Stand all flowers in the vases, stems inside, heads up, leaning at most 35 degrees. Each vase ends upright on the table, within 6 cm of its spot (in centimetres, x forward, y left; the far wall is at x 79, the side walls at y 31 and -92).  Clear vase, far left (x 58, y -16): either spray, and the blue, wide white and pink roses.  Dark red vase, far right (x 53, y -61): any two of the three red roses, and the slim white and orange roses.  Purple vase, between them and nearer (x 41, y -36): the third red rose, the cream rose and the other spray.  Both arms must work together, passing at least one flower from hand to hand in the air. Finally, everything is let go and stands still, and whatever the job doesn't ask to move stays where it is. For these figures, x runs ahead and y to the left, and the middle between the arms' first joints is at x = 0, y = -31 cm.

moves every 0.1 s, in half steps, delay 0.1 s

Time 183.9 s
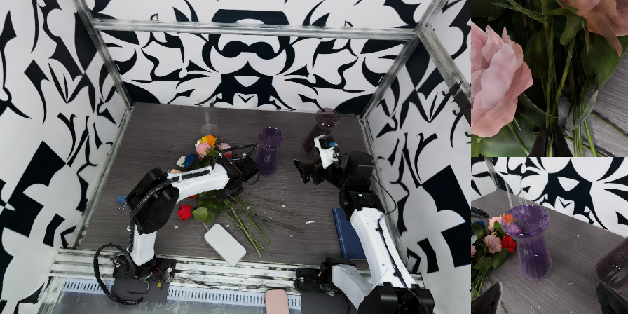C558 R559671362453538580586501550090 L491722351490597522593502537005

L504362500523500508497
L498346498527498510497
L494338500531500512497
L488340501533502511497
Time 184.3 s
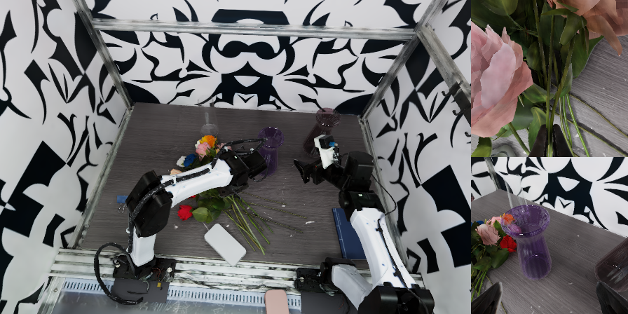C558 R559671362453538580586501550090 L495705352487594531593501536005

L491344511537510509497
L496344520541516507497
L503342534546522502497
L509340541550530498497
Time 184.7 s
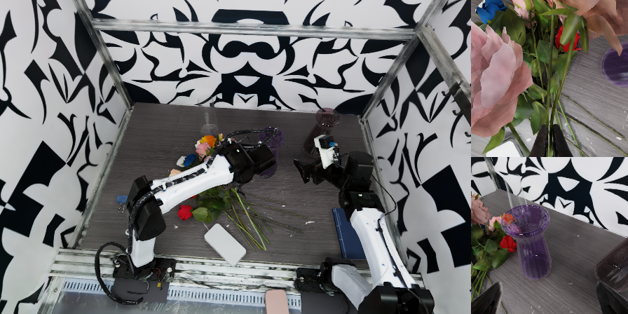C558 R559671362453538580586501550090 L498686354488588546595498530005

L514336545552534496497
L520332549554536494497
L528326552558538491497
L532326552557538489497
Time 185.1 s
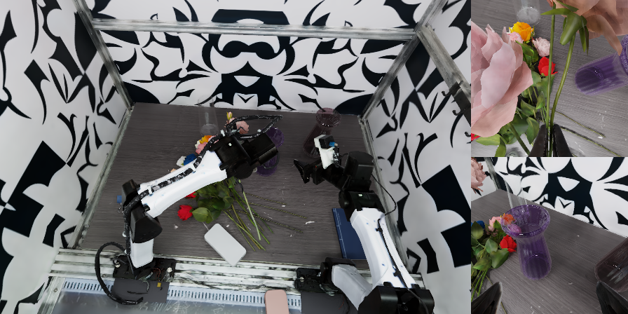C558 R559671362453538580586501550090 L501669360498578563599492513005

L521362536545528490497
L523354536547526488497
L525344540551528488497
L519360535543522487497
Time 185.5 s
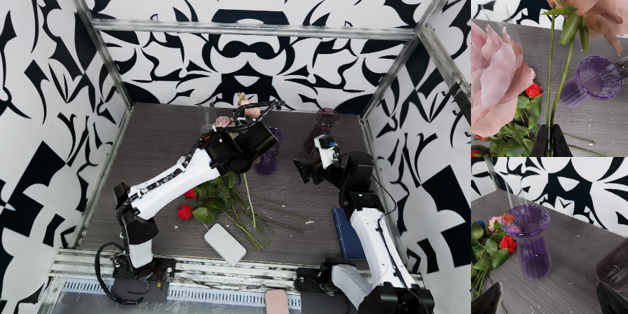C558 R559671362453538580586501550090 L506656365509567573600492495005

L519350535547524482497
L519344535551526480497
L521336536556530477497
L514356527548524478497
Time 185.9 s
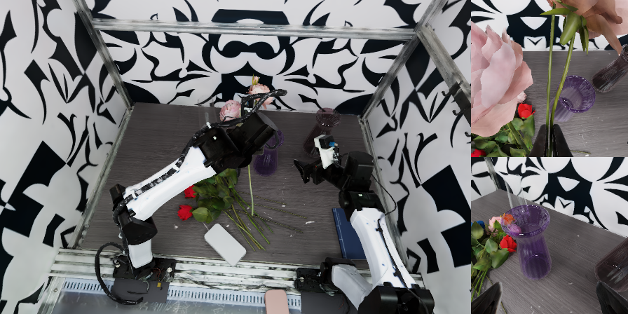C558 R559671362453538580586501550090 L511644370521555581598491481005

L518364523548526478497
L524368522548530478497
L530362524552536478497
L530350524558538475497
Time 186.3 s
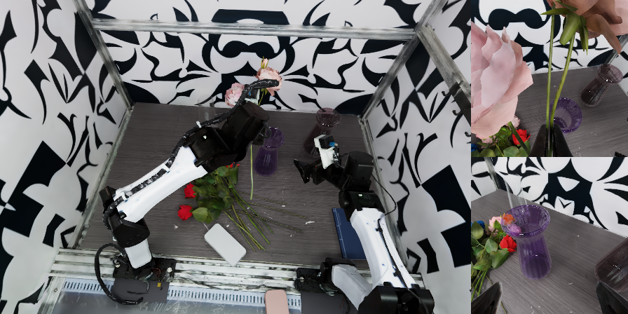C558 R559671362453538580586501550090 L515635374533542584594493467005

L529336518562540473497
L519352507550532474497
L518348503552532472497
L518344503554534472497
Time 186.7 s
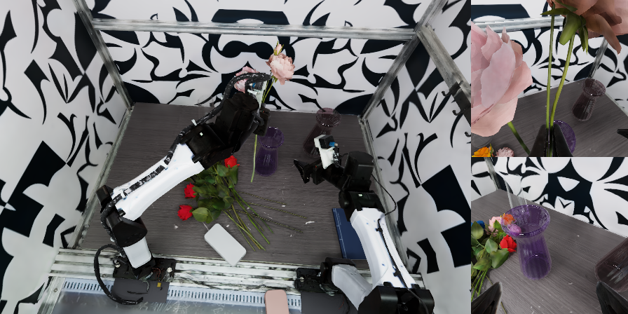C558 R559671362453538580586501550090 L520627378548527583587496451005

L520334504560538471497
L512354499552530474497
L516352497554532474497
L526356500554534476497
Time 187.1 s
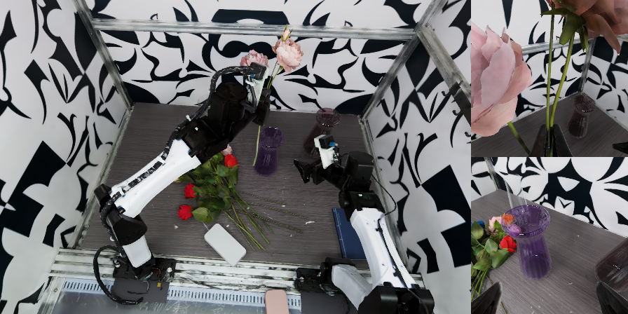C558 R559671362453538580586501550090 L522617381560512579579500439005

L535352509556536473497
L535370515550528476497
L533392507542522479497
L524406500537516481497
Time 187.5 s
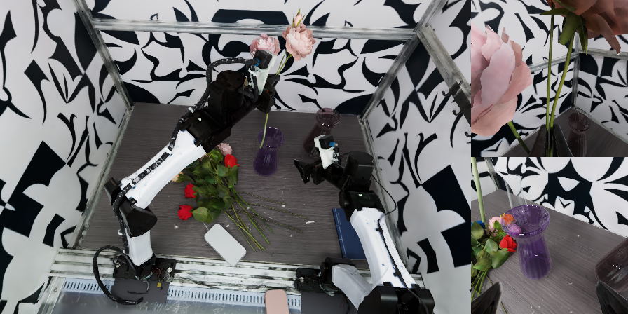C558 R559671362453538580586501550090 L529610387570500571571505430005

L514408495532512479497
L501404492530508480497
L493406493528506480497
L491410493526504480497
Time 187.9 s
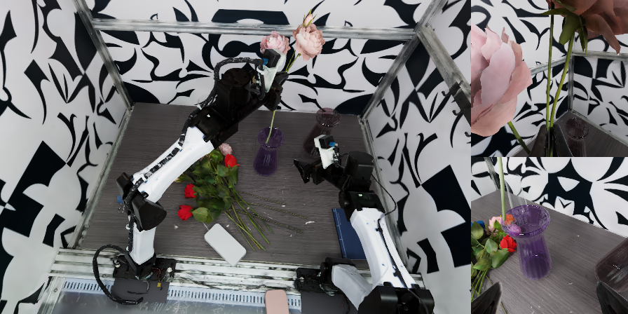C558 R559671362453538580586501550090 L534611389573498568568507427005

L491416493526504480497
L494422494524502480497
L496424496525502482497
L494422494525502482497
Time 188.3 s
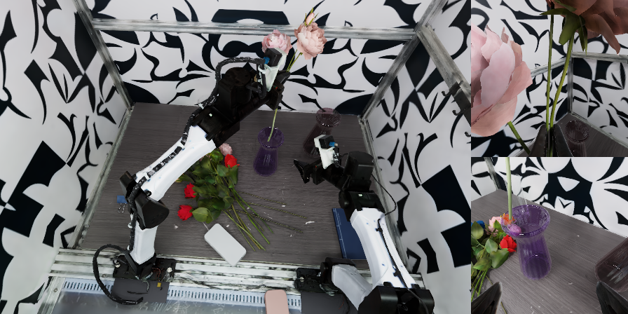C558 R559671362453538580586501550090 L535612390574498568568507427005

L489416491525502482497
L485412487524502480497
L481408485524502480497
L481408483524502480497
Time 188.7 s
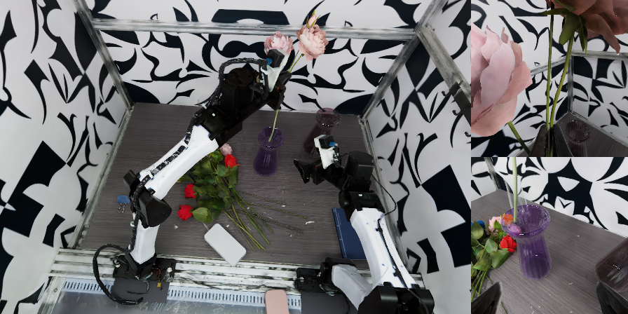C558 R559671362453538580586501550090 L536613391574498568568508427005

L481410483524502480497
L481410483524502480497
L481410485524502480497
L481412485522502480497
L481412485522502480497
L481412483523502482497
L483412483523502482497
L483412483523502482497
L483414483523502482497
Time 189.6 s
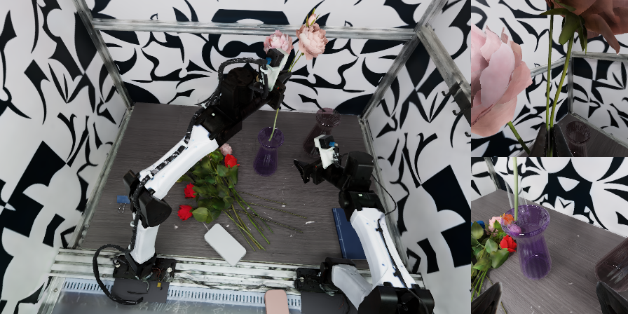C558 R559671362453538580586501550090 L536612391574497568568508427005

L483418485523502482497
L483420485523502482497
L483420485523502482497
L483420485523502482497
L483420485521502482497
L483420485521502482497
L483424487521500484497
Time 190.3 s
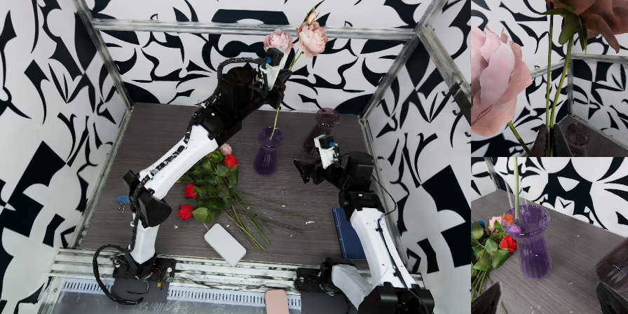C558 R559671362453538580586501550090 L536611391574496567567508426004

L483424485521500484497
L483424485521500484497
L483424485519500482497
L483426485519500482497
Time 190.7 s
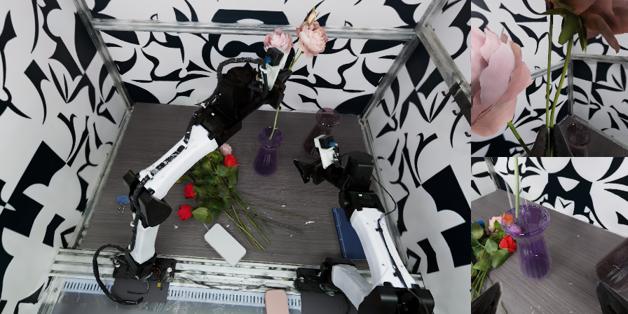C558 R559671362453538580586501550090 L536610391574495567567508427004

L483426485519500482497
L483428485519500484497
L483428487517500485497
L483430487517500485497
L483430485517500485497
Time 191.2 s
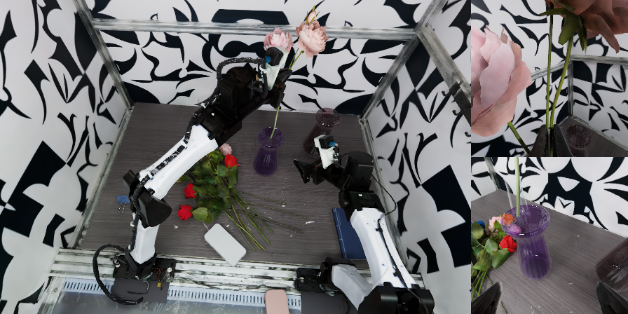C558 R559671362453538580586501550091 L536610391574494567567508427005

L485432487517500485497
L485434487517500485497
L485444489517500485497
L487454489517500485497
L489478491517500485497
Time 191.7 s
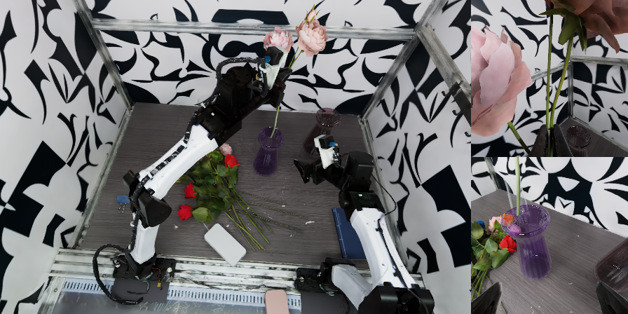C558 R559671362453538580586501550091 L536610391574493567567508427005

L487496489517500487497
L480500481519500482497
L474482474522500478497
L470440470526500474497
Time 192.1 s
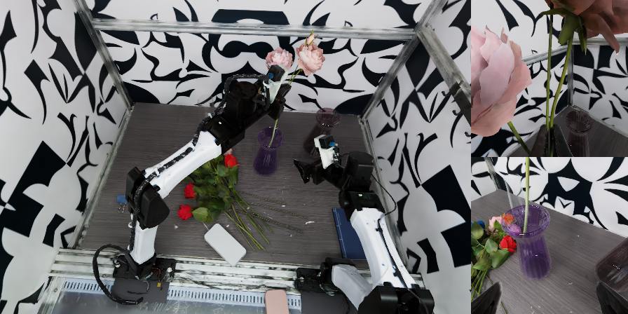C558 R559671362453538580586501550091 L538630393574502567567508426005

L471430468530500472497
L471438468530500472497
L471450468526500474497
L476466472524500476497
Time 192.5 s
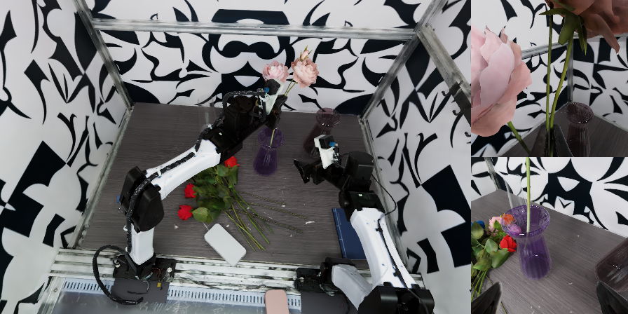C558 R559671362453538580586501550091 L537638391574499567567509426005

L478474474524500476497
L478472474522502476497
L478472476522500476497
L480470478520500474497
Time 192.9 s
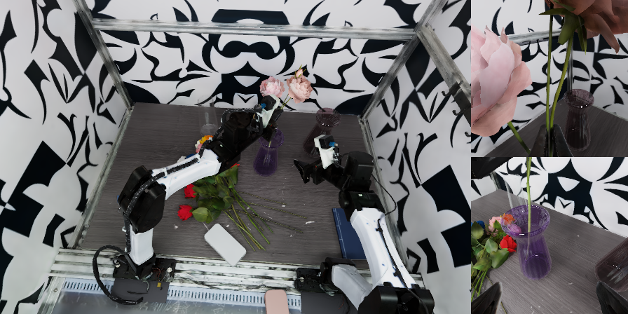C558 R559671362453538580586501550091 L536651390574500567567509426005

L482466479518500474497
L483476483514502475497
L485480487514502475497
L487488489510502477497
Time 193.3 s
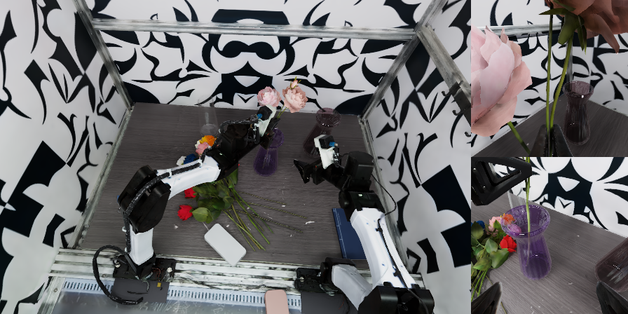C558 R559671362453538580586501550091 L534659389574498567567507426005

L491478491510500479497
L494480494511500481497
L496484496511500483497
L496490496509500483497
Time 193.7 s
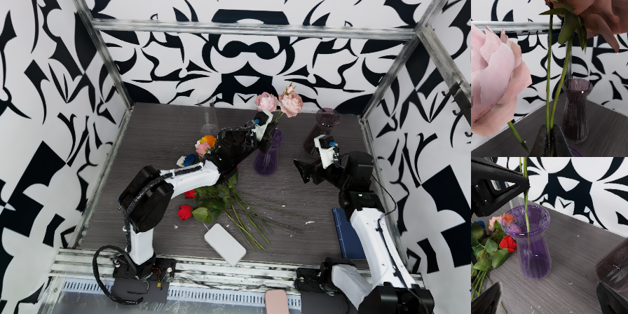C558 R559671362453538580586501550091 L534661388574496567567505426005

L496490496509500485497
L496486496509502485497
L496476496509502485497
L496476496509500485497
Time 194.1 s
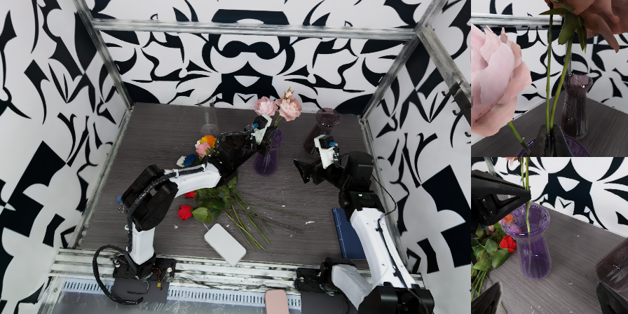C558 R559671362453538580586501550091 L534665388574496567567504426004

L496484498509500487497
L496488498509500487497
L496490498507500489497
L496490498505500492497
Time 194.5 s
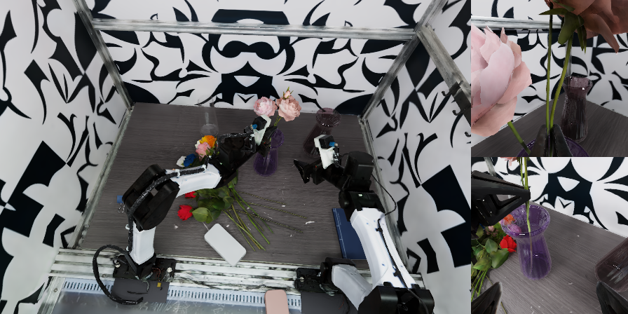C558 R559671362453538580586501550091 L534665388574493567567504426004

L496490500505500492497
L498490500505500492497
L498490500506500494497
L496492500504500494497
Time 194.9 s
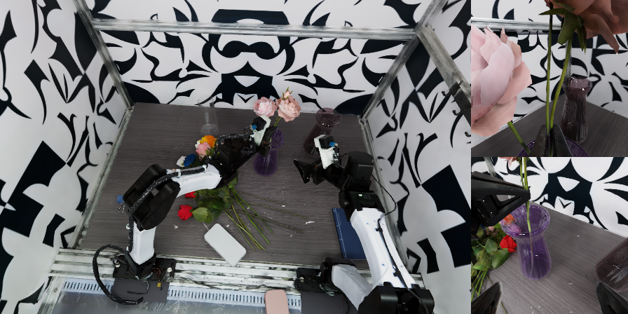C558 R559671362453538580586501550091 L534665388574492567567504426004

L496490498504500494497
L496490498504500494497
L496490500504500494497
L496490500504500494497
L496492500504500494497
L496490500504500494497
L496490500504500494497
L496492500504500494497
L496490500504500494497
L496490500504500494497
L496492500504500494497
L496492500504500494497
L496490498504500494497
L496490498504500494497
L496492498504500494497
L496492500504500494497
L496490498504500494497
L496490500504500494497
L496490500504500494497
L496490500504500494497
L496490500504500494540
L496490498504500494540
L496490498504500494530
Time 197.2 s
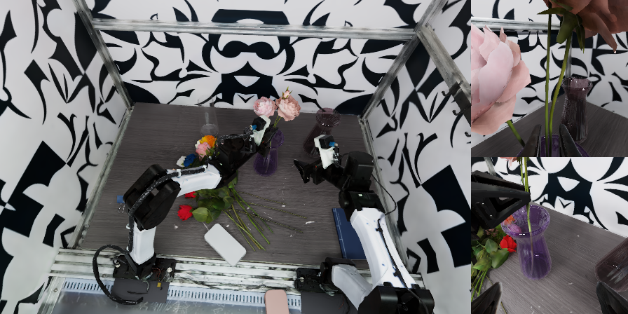C558 R559671362453538580586501550091 L534666388574492567567503426042

L496486500506500494500
L498484500506500494500
L498484500506500494500
L498484498504500496500
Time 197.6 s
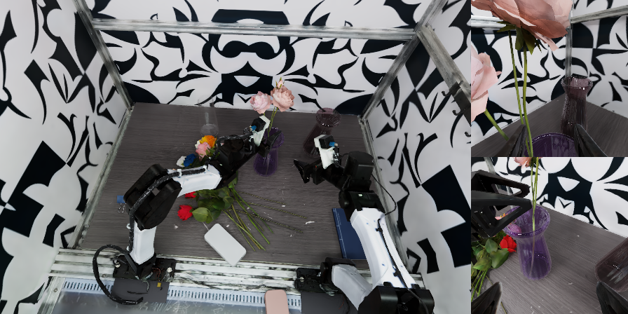C558 R559671362453538580586501550091 L533666388574492567567503426046

L498482498504500496500
L478480482504500496500
L461476465504500496500
L440466447504500494500
L429446437506498494500
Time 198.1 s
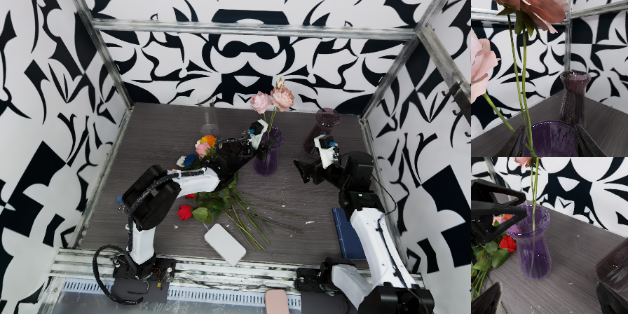C558 R559671362453538580586501550091 L530671384575496566567502425046

L431432439509498489500
L435436441501492490500
L439452443493486491500
L452480452480478496500
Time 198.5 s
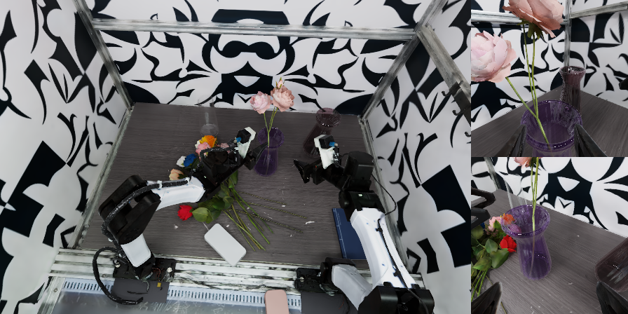C558 R559671362453538580586501550091 L519667376573496569569501427046

L465502459468472501500
L475522466460468503494
L470538472454464506494
L466542475452462508493
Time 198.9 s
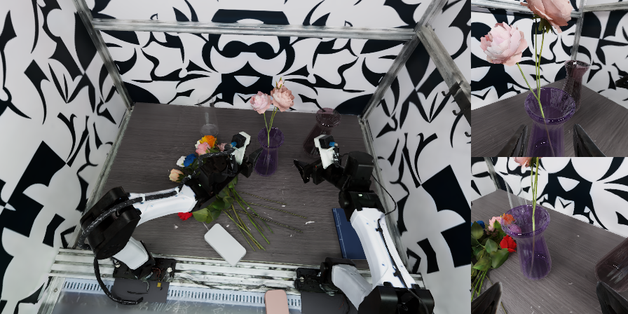C558 R559671362453538580586501550091 L516670369564510576577491437040

L464536477452460508500
L466524477454460506495
L466512475456460503500
L464514473456458503495
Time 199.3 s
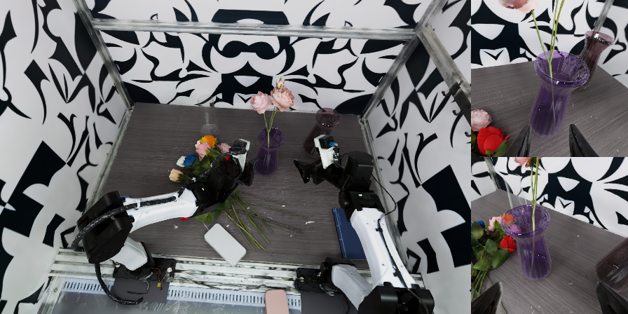C558 R559671362453538580586501550091 L513680365549533580587482454035

L461518469456458503500
L461524469456460505500
L461534467454460508500
L463546467453460512495
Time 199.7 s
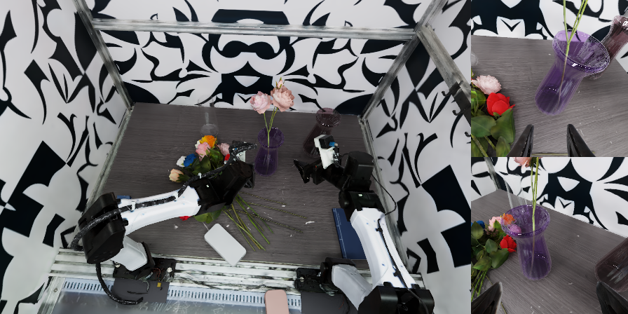C558 R559671362453538580586501550091 L510683361535551579593475475031

L463552463451462514495
L461552459451462514494
L458548457451462514500
L460546453451464514495
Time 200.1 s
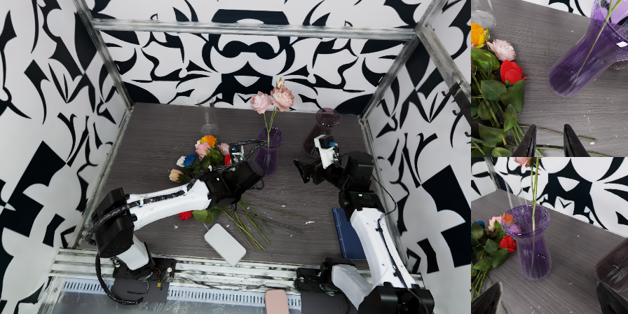C558 R559671362453538580586501550091 L507691357519570569597475498024

L462546451449466514500
L460548449449466514500
L460550451449466516500
L459550459457470517500
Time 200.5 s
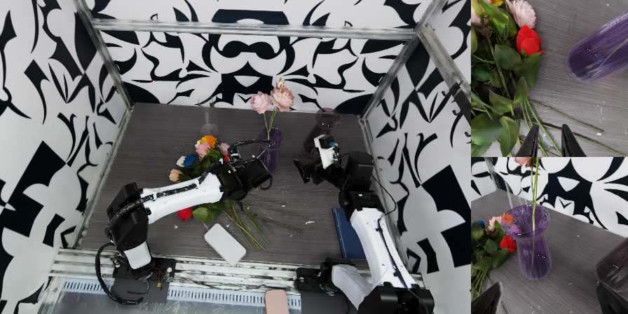C558 R559671362453538580586501550091 L505698352507584553596481518021

L458546471465476519500
L458540479473480518500
L467526485479486516500
L473516488485490513500
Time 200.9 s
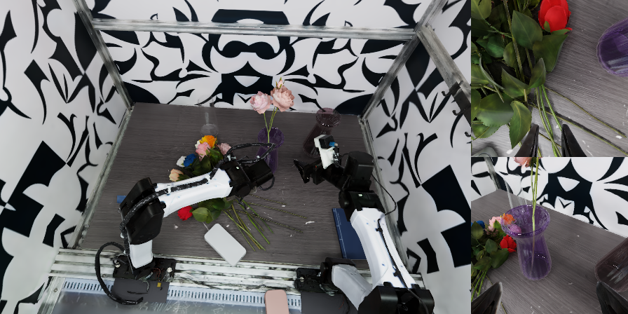C558 R559671362453538580586501550091 L501707350496592540595491531021

L475510492489494511500
L477508494491496511500
L478508496493496513500
L478512496493496515500
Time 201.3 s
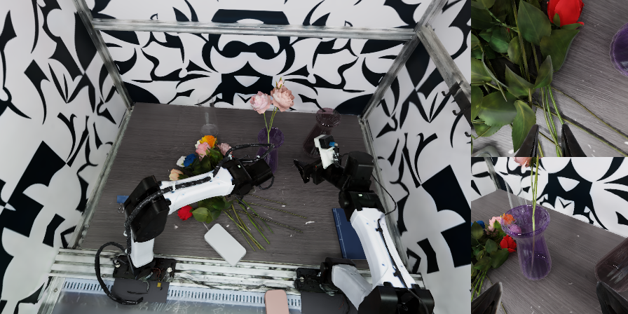C558 R559671362453538580586501550091 L500709350494592538594493533021

L478512496493496515500
L478504496495496512500
L480496496495498510500
L482490495497498508500
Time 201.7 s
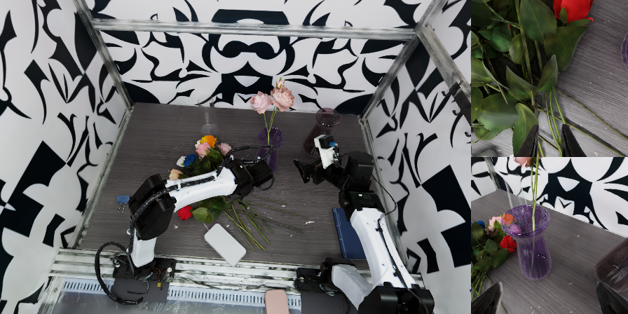C558 R559671362453538580586501550091 L500712350491593536594496534021

L483490493497498508500
L483490493497498508500
L483490493497500508500
L483490493497500508500
L483490493497500508500
L483490493497498508500
L483490493497498508500
L483490493497500508500
L483490493497500508500
L483490493497500508500
L483490493497500508500
L483490493497498508500
L483490493497498508500
L483490493497500508500
L483490493497500508500
L483490493497500508500
L483490493497500508500
L483490493497498508500
L483490493497498508500
L483490493497500508500
L483490493497500508500
L483490493497500508500
L483490493497500508500
L478502498495496508495
L472514502495494508495
L467528509493492511500
L463540509493492513500
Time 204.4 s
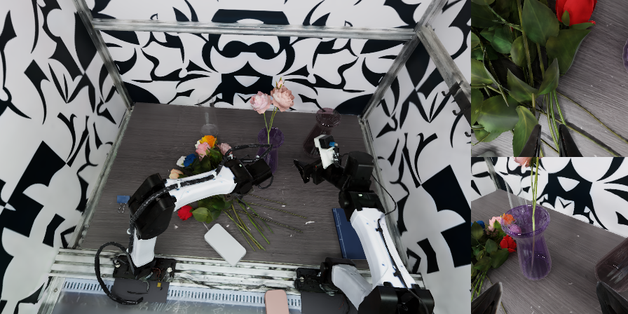C558 R559671362453538580586501550091 L499713352491593536593495536016

L464546503491494517500
L466544499489496517500
L472538498489496517500
L470534496489496517500
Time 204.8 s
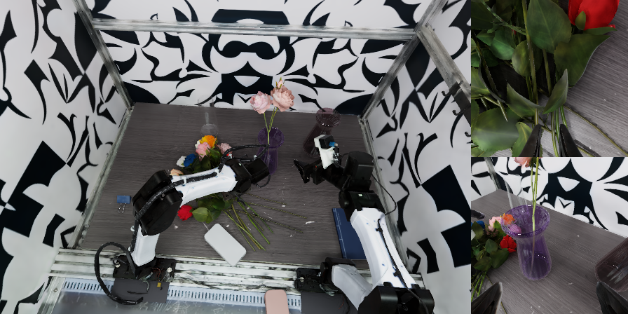C558 R559671362453538580586501550091 L496720354486593533592500539016

L473524494491498515500
L475518494491498515500
L475514494493498513500
L475516494491498515500
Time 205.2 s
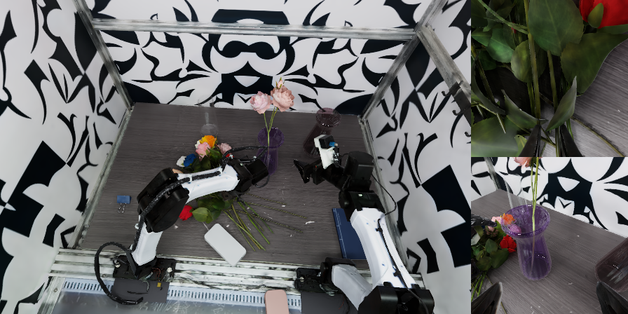C558 R559671362453538580586501550091 L495724355483594530591504540016

L475512494493498513500
L477512494493498513500
L475516494491498515500
L476518496491498515500
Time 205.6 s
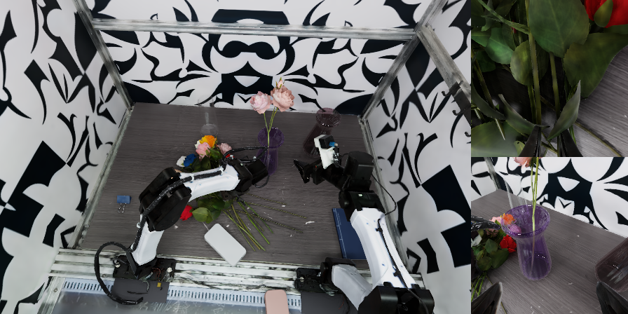C558 R559671362453538580586501550091 L494725355482594530591505541016

L475518494491498515500
L477516490493498515500
L477516490493500513500
L477516490493500513500
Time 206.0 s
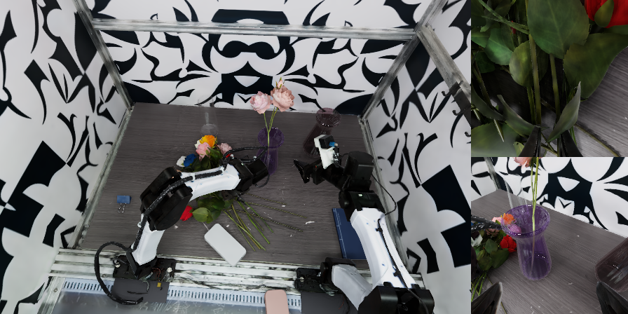C558 R559671362453538580586501550091 L494725355481594529591505541016

L477516490493500513500
L477516490493498513500
L477516490493498515500
L477516490493500513500
L477516490493500513500
L477516490493500515500
L479508488493500513500
L481500485493500513500
L485490483493500513500
L486480481493500513500
L490474481493500513500
L490470479493498513500
L486476479493500513500
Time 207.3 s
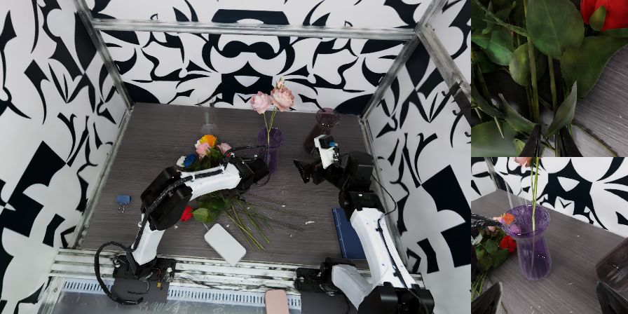C558 R559671362453538580586501550091 L495722356481594529591505542016

L484486477493500513500
L482492477493500513500
L482492479493502513500
L484492479493502513500
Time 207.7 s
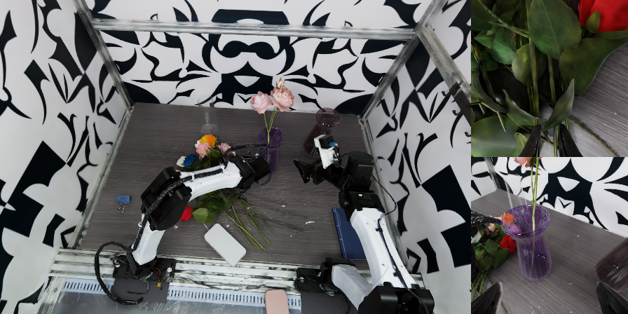C558 R559671362453538580586501550091 L495722355481594529590506543016

L484492479493502513500
L484492481493502513500
L486492481495502510500
L486492481495502510500
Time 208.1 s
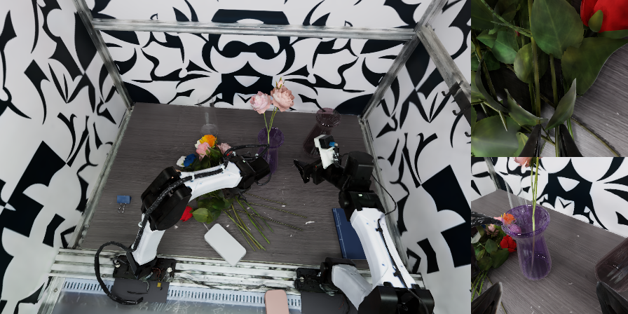C558 R559671362453538580586501550091 L495722355480594529590506542016

L486492481495502510500
L487492483495502510500
L487492483495502510500
L487492483495502510500
L487492483495502510500
L487492483495502510500
L487492485495502510500
L489494489497500508500
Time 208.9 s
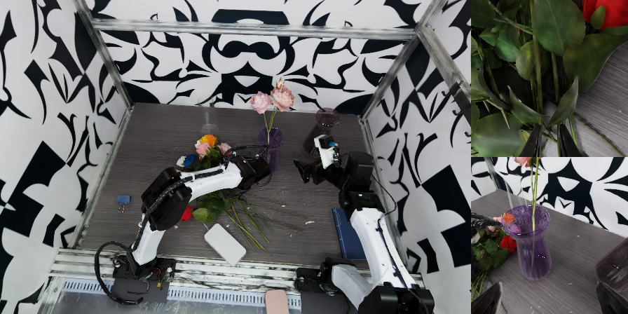C558 R559671362453538580586501550091 L495721354479594528591509541016

L489498493496500506500
L490500495
L492500497
L492500497
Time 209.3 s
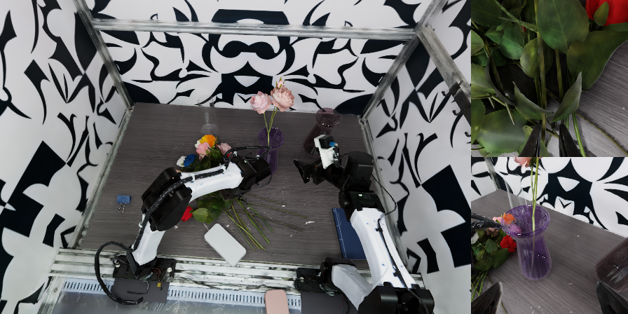C558 R559671362453538580586501550091 L494721353477594527590510541016

L494500496
L494500496
L494500496
L494500496
L490502497
L486504497498498504500
L484510499496498504500
L480514500496496506500
L478522500495496508500
L478528500493496509500
L476530502493496511500
L476526504495494508500
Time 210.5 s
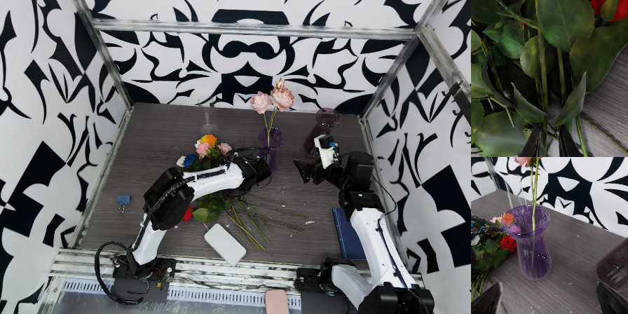C558 R559671362453538580586501550091 L493724353474593525590514542016

L478522504495494508500
L480520506494496506500
L480520506494496506500
L482514505496496506500
